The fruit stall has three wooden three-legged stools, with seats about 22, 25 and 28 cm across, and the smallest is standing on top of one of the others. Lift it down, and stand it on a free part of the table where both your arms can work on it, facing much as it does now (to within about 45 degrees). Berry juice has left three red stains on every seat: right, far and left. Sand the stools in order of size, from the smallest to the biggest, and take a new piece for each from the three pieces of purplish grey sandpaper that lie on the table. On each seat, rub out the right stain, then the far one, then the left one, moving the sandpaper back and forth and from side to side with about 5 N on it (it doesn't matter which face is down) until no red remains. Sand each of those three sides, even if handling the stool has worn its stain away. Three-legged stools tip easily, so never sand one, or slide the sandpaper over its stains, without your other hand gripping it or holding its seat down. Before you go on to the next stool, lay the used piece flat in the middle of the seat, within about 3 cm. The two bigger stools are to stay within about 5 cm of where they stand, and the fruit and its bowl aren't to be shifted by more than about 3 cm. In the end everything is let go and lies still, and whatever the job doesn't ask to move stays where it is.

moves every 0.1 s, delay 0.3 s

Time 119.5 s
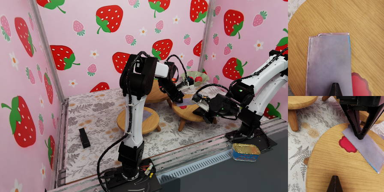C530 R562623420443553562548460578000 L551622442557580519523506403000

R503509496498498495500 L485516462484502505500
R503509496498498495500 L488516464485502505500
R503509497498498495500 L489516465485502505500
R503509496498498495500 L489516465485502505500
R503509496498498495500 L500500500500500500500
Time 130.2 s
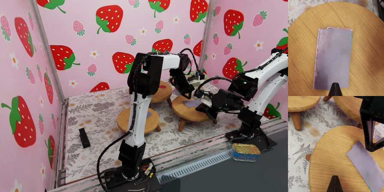C530 R564616417444557560544459580000 L560614440548587512524500403000

R504474499502503505500 L507467492504504491500
R502476500503503505500 L507466492504504491500
R501480502504503505500 L508467492504504491500
R500482503504502505500 L509467492504504491500
R499482503504502505500 L509468491504504491500
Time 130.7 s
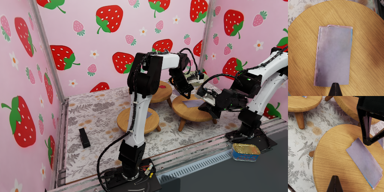C530 R567613415445559559544460580000 L559613440548587511524500403000

R498482503504502506500 L509468491503504491500
R498481503504502506500 L509470492503503492500
R497484503503501505500 L509479494502503494500
R498488503502501504500 L507492496500502496500
R500494502 L504502497
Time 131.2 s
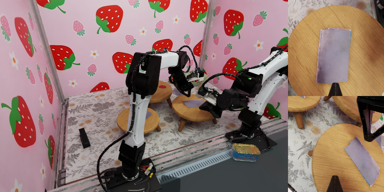C530 R567612415445557561546460579000 L560607439552584514523502403000

R500497501 L502504498
L501505499
L501505500
L500505500
L500505500
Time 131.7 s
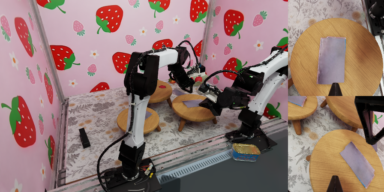C530 R566609416444554563548459578000 L561604438556582514521502402000

L500505501
L500505501
L500504501
L500504501
L500502502
L500502502
hold
L500501502
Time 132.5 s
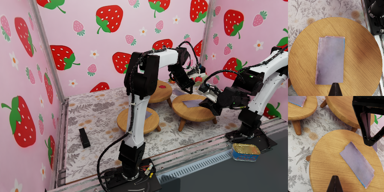C530 R567609416444553563548459578000 L561605438555582513521501402000

hold
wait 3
R500500510498502498514 L486501507499495499500
R501500520496504497508 L473500514499490497500
R501501528494505496505 L461499518498486495500
R500502519495502496500 L469492514500489495500
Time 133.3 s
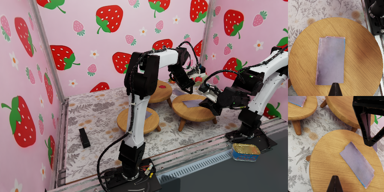C530 R566609416443554563548459578003 L561605438555582513521501402000

R499505517494501495507 L472481512502490492500
R498507519494501493507 L473477512503489491500
R499506527492503493500 L466480513502487490500
R497504517494501496500 L472483510502490492500
R495502516493499497507 L473484510501490492500
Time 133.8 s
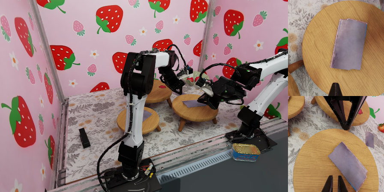C530 R568608427452559565553461575013 L548609445554582519537497407000

R495502519492500497507 L473483511501489491500
R496502525492502497500 L470483511501488490500
R495502530491502497508 L463483514501483489500
R493504533490501497508 L464482514501482488500
R493504525491500498500 L477481509502487490500
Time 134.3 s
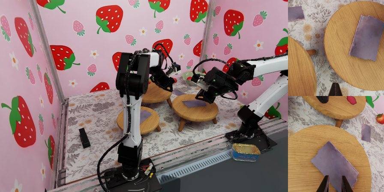C530 R569608438461566564558463573020 L534608452555579527553492415000

R491502524491498500508 L481481508502486489500
R490502527491498501507 L483482506502484488500
R491501525493499501500 L487483503502487489500
R490501528493499502507 L486481505502485488500
R490501530492498503507 L487480506502484487500
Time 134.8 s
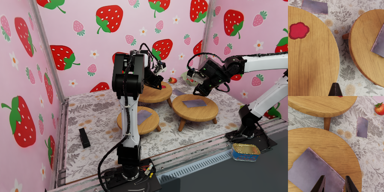C530 R570609451469574560561468572034 L523608456555575537569484429000

R491500526493499504505 L491482503502487489500
R491500529493499505508 L489482504502485488500
R490500531493499505508 L488481506502483488500
R491500528494499505500 L490482504503486489500
R491501531494500505507 L488481506503484489500
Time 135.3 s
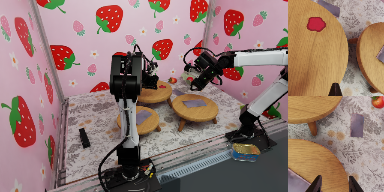C530 R570610463472579555564473572044 L517608458555570545579474444000

R491503533493499505507 L487481506503482488500
R491502528495499505500 L488482505503485491500
R493506531495500506508 L486481507503483490500
R493508532495500506507 L483482509503481490500
R491505528496499506500 L485484507503484492500
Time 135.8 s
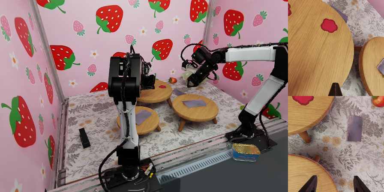C530 R570610477474582550569480569054 L513608459553566553584462462000

R492508533497500507507 L483483507503482492500
R493511534497500508507 L482482508503480491500
R492509529498500507500 L483483506503483493500
R493514533498500507507 L481482508503482492500
R492515534499499508506 L480483509503480491500
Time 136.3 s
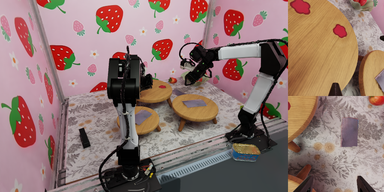C530 R570614487473584547572485568067 L509608460549562561585452480000

R492512529499499508500 L483484506504483493500
R494516531500500508506 L481484506503482492500
R493518533501500509506 L480481508503480491500
R492514528501499509500 L481482507504483493500
R494516530501500508506 L481483507504482493500
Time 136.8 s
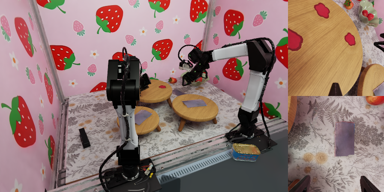C530 R571621498472585545575490566075 L505608462543561567582443499000

R493513528501499509506 L482483506504483493500
R492513529502499509500 L481483506504483493500
R494509522501499507500 L484482505504487496500
R494508519501499507506 L485482504505488496500
R494505518502498507506 L487482504505489497500
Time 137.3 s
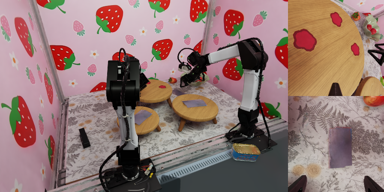C530 R570628508469583546577494564084 L500608464535559573575436516000

R495506518502499507500 L487482504505490497500
R496508516501499506500 L487482503505490498500
R496508514500499505500 L488483503505491498500
R495506514500499505500 L488483503505492499500
R496506514500499505500 L489483502505493499500
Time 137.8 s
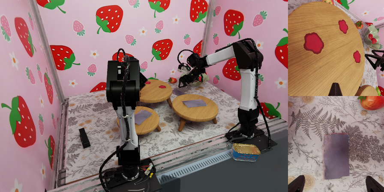C530 R570631513467582547578496563089 L498608465530559575570433526000

R497506513500499505500 L489483502505493499500
R498506510500499505500 L490483502506494499500
R498504508500498505500 L491482502506495500500
R497503506500498505500 L492482502506496501500
R497503505500498504500 L492483501506496501500
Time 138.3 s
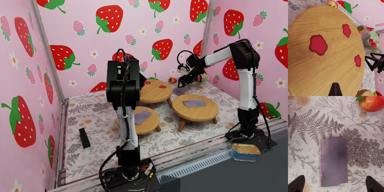C530 R569633516466582547578497562089 L496608465527560576566431531000

R497503505500498504500 L493483501506497501500
R497503505500498504500 L493483501506497501500
R498503504500499503500 L494484501506498501500
R498501502 L496490501504499501500
R498499501 L498497501
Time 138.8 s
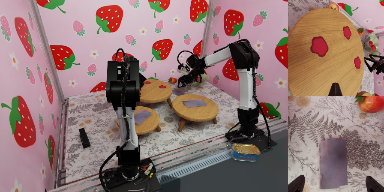C530 R569634517464581546578499563089 L495606465525558578565431531000

L500502500
L500503500
L500503500
hold
hold
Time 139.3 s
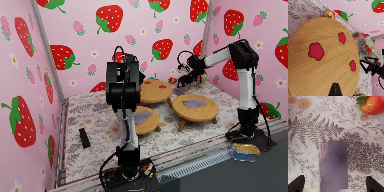C530 R569634518462580547577500563089 L494603466524555580565430529000

hold
hold
hold
hold
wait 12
R497514502
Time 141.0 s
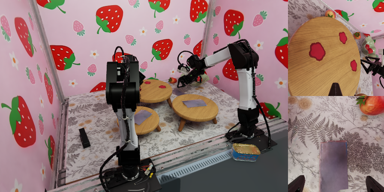C530 R569634518462580547578500563089 L494604466524555580565430529000

R493527504500499500500
R493527505
R494529503
R494525501
R495522500
R496523498
R497522496
R497520496
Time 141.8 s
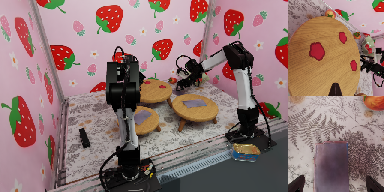C530 R567643520463580546578500563089 L494604466524555580565430529000

R497516495
R497515495
R497514494
R498516494
R498517493
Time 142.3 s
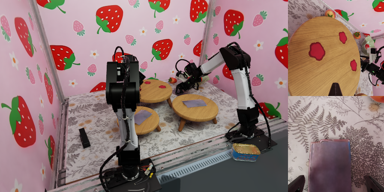C530 R567648521462580547578500563089 L494604466524555580565430529000

R498517493
R498514493
R498511493
R498510493
R498510493
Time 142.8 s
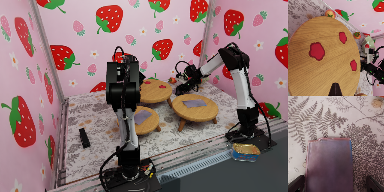C530 R567651521462580547578499563089 L494604466524555580565430529000

R498510492
R498510492
R499510492
R500510492497498499500
R501510492497499498500
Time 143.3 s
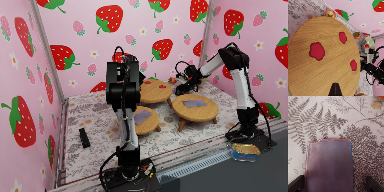C530 R567651521461578549578499563089 L494604466524555580565430529000

R502510492496499498500
R502510492496499498500
R500507493496499498500
R499504493496499499500
R499504493496499499468
